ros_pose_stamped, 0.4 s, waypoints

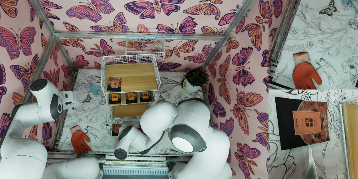R 249 74 63, 58 -3 -82, 82 -5 58, 4. L 312 411 318, 0 0 -100, 33 -94 0, 78. Camera 0 20 1133, 49 0 -87, 2 -100 1
right_pose: {position: {x: 0.2492, y: 0.0742, z: 0.0630}, orientation: {x: 0.694, y: 0.653, z: 0.208, w: 0.220}}
right_gripper: {position: 0.0045}
left_pose: {position: {x: 0.3122, y: 0.4111, z: 0.3182}, orientation: {x: 0.986, y: 0.167, z: 0.000, w: 0.002}}
left_gripper: {position: 0.0780}

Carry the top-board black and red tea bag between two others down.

right_pose: {position: {x: 0.2384, y: 0.0752, z: 0.0794}, orientation: {x: 0.693, y: 0.654, z: 0.208, w: 0.221}}
right_gripper: {position: 0.0526}
left_pose: {position: {x: 0.3124, y: 0.4112, z: 0.3182}, orientation: {x: 0.986, y: 0.167, z: 0.000, w: 0.002}}
